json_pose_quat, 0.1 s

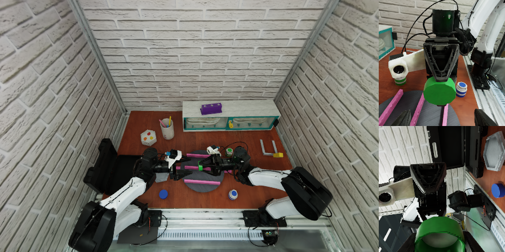R 191 6 189, -7 100 -3, -12 -4 -99, 44. L 188 68 201, 7 -99 -8, -99 -8 11, 67. Camera -117 65 879, 63 0 -78, 0 -100 0
{"right": {"position": [0.191, 0.006, 0.189], "rotation": [0.692, -0.719, 0.022, 0.066], "gripper": 0.044}, "left": {"position": [0.188, 0.068, 0.201], "rotation": [0.490, 0.564, -0.471, 0.470], "gripper": 0.067}}

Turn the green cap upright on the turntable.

{"right": {"position": [0.191, 0.003, 0.212], "rotation": [0.717, -0.696, -0.007, 0.049], "gripper": 0.033}, "left": {"position": [0.188, 0.066, 0.216], "rotation": [0.485, 0.541, -0.472, 0.499], "gripper": 0.068}}
